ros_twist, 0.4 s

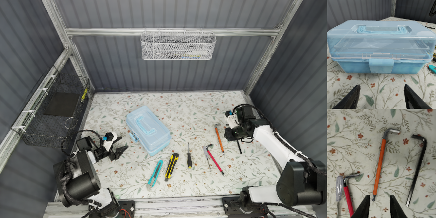R 311 -288 112, 37 8 -93, 20 -98 -1, 26. L 293 282 94, 58 -78 -25, -80 -60 2, 64. Camera -120 84 879, 63 -3 -77, -4 -100 1

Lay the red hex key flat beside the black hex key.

right_twist: {linear: {x: -0.137, y: 0.141, z: -0.045}, angular: {x: -0.01, y: -0.01, z: 0.38}}
right_gripper: {position: 0.028}
left_twist: {linear: {x: 0.000, y: 0.000, z: 0.000}, angular: {x: 0.00, y: 0.00, z: 0.00}}
left_gripper: {position: 0.064}
